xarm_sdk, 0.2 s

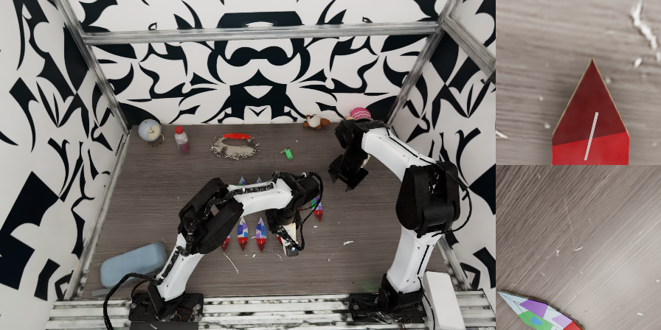R 359 -231 98, -2 0 -100, -72 -69 1, 48. L 231 -25 29, 1 1 -100, -19 98 1, 32. Camera -148 70 882, 60 1 -80, 1 -100 -1
right.set_servo_cartesian([359.1, -230.5, 97.5, 179.2, 0.7, -46.3])
right.set_gripper_position(429)
left.set_servo_cartesian([230.8, -25.2, 29.4, 179.6, 0.7, -169.1])
left.set_gripper_position(289)

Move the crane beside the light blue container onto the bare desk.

right.set_servo_cartesian([359.1, -230.3, 97.5, 179.1, 0.7, -46.3])
right.set_gripper_position(425)
left.set_servo_cartesian([228.9, -23.0, 15.4, 178.9, 0.3, -169.3])
left.set_gripper_position(242)
